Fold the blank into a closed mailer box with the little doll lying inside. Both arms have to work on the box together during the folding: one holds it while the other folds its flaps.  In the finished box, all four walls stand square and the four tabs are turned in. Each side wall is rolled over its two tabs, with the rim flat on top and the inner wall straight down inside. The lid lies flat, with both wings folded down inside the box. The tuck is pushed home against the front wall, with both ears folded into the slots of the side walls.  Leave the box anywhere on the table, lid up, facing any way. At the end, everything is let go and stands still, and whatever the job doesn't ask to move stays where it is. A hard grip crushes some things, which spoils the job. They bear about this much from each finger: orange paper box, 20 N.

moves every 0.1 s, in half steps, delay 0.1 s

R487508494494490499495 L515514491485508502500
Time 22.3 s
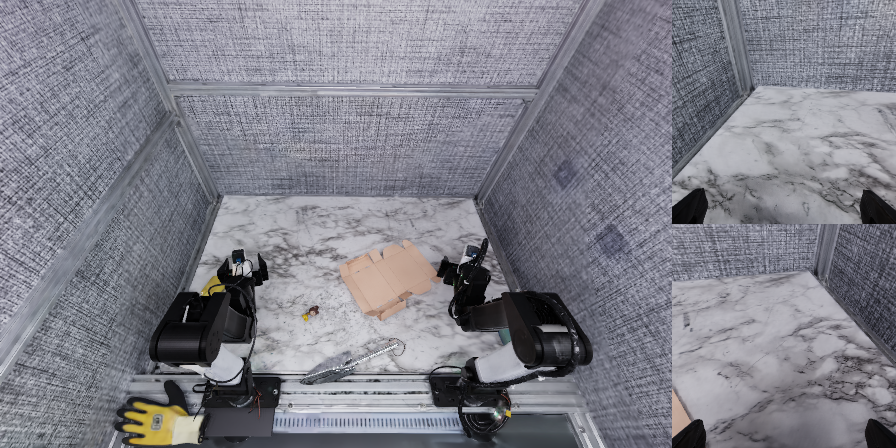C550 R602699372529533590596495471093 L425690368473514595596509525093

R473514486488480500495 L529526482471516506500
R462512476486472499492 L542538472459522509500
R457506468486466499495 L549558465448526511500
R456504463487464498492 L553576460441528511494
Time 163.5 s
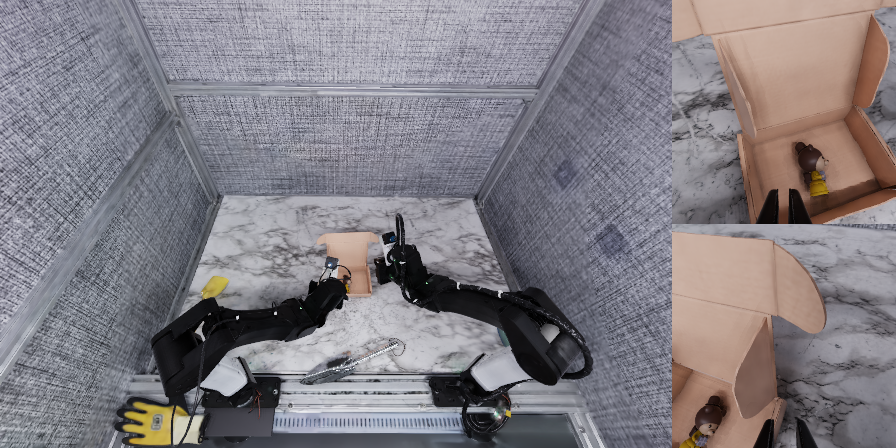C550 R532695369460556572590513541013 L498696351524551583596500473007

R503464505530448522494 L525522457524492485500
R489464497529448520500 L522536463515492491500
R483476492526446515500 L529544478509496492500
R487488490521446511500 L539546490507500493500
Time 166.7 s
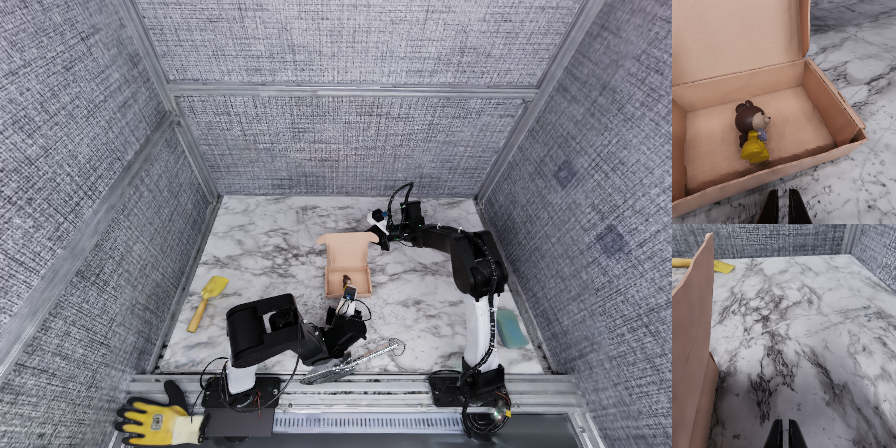C550 R519696393405531510510499599004 L511713343526541587595502470007

R497498488497492507500
R497498488497492507500
R498498489497494507500
R499500494498496504500
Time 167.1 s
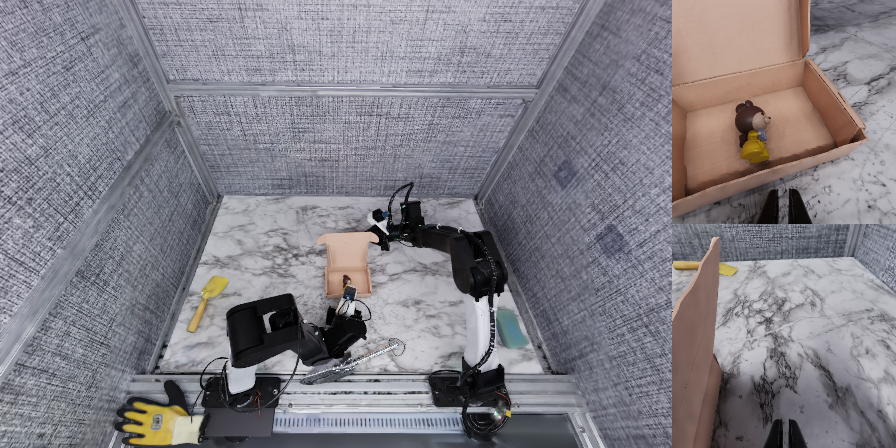C550 R519695392405530508508499600004 L511713343526541587595502470007

R500500496
hold
hold
hold
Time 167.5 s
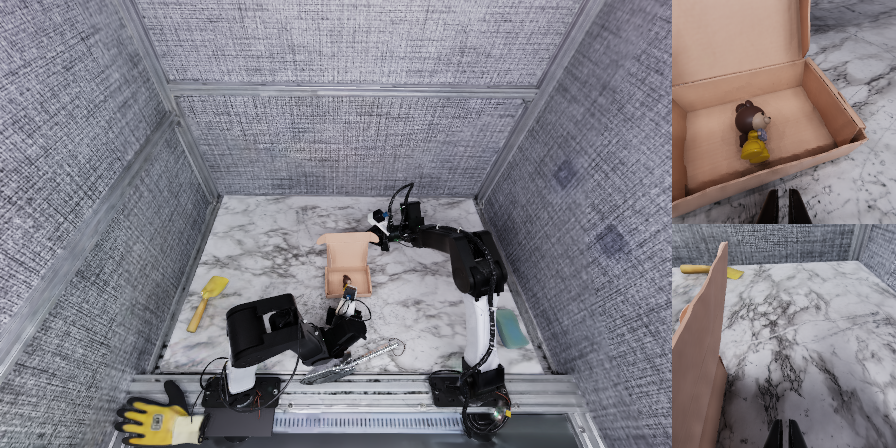C550 R518695392404528506506500600004 L511713343526541587595502470007

hold
L501498506
L502498511
R500500496 L498498515
R496498490502500499500 L498498515499500498500
R500496469500500496500 L502498508
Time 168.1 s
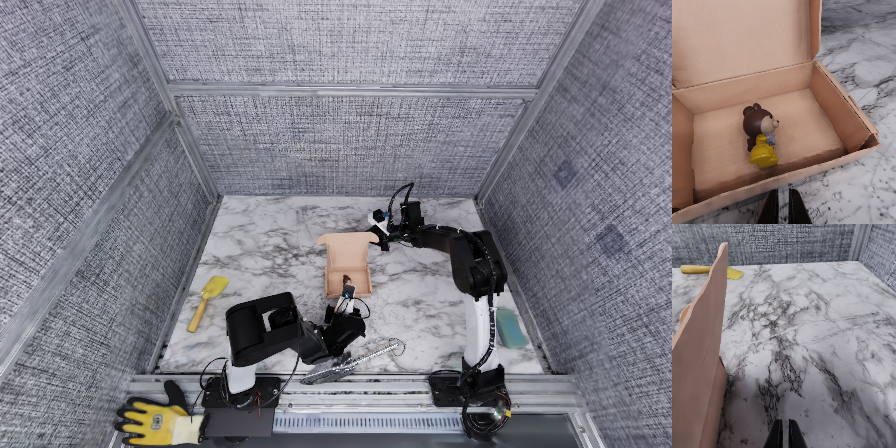C550 R518695392404528506506500600004 L509713345524541588596503472007

R501494448498500489500 L508498502
R502482431501500486500 L512498497
R501462429508502486500 L512498497
R503458440514504484500 L512498497
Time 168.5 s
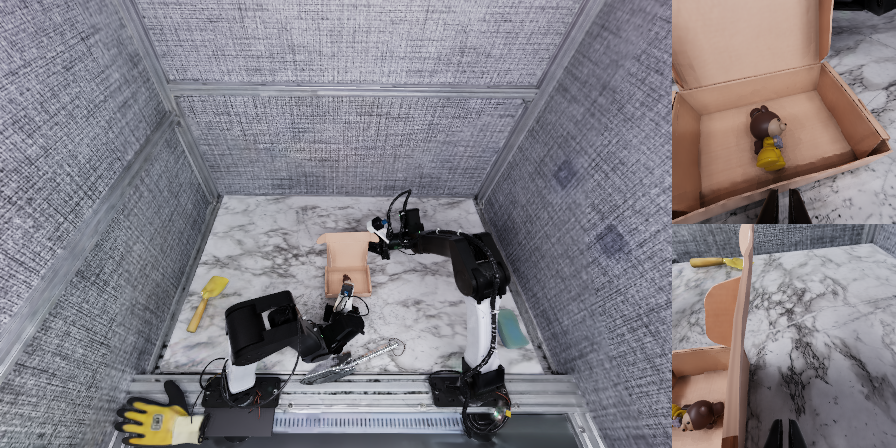C550 R518698384405532504506506600004 L508713346523541588596504473007

R505472450513508483500 L512498497
R505492459510510482500 L512498500
R506506461507514481500 L511496503
R503502475506512487500 L509496504
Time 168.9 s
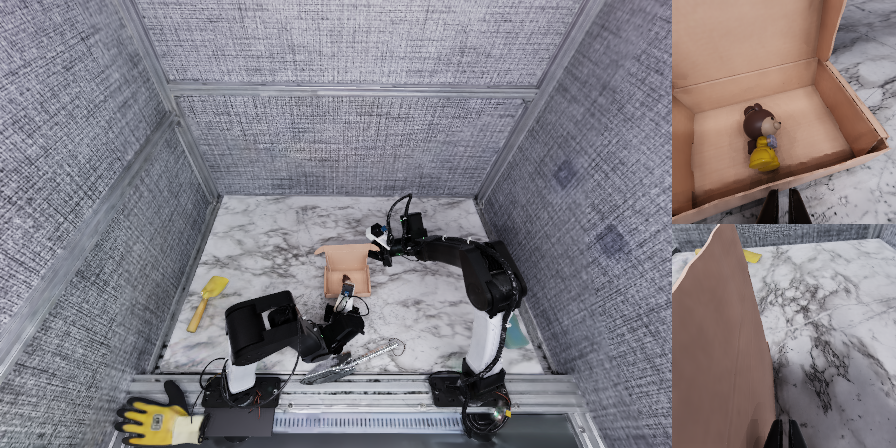C550 R518696375408538507508503600004 L509713345525542587596503472007

R504498483507510489500 L506496506
R502494492510510489500 L505496509
R503494489508510490500 L504496510
R502492487508510490500 L504496510
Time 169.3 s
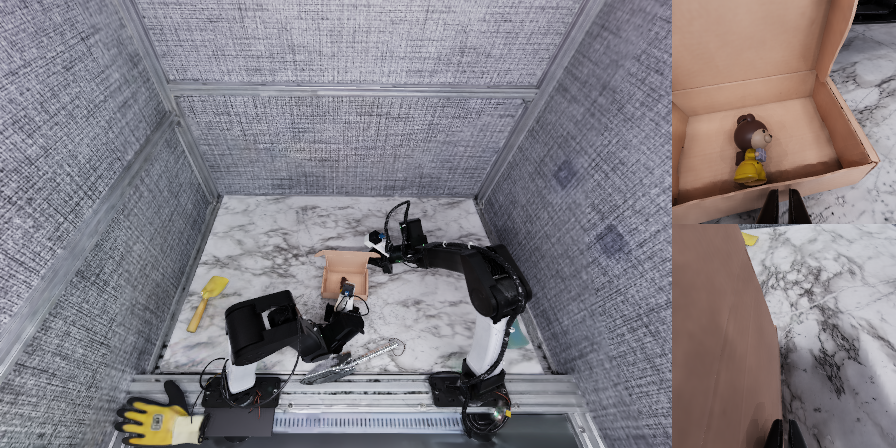C550 R519699371411544510512502599004 L509713345526542587596502471007

R501490486506506494500 L504496510
R502488487507504496500 L504496510
R501488486505502497500 L502498508
R502486487 L504498507
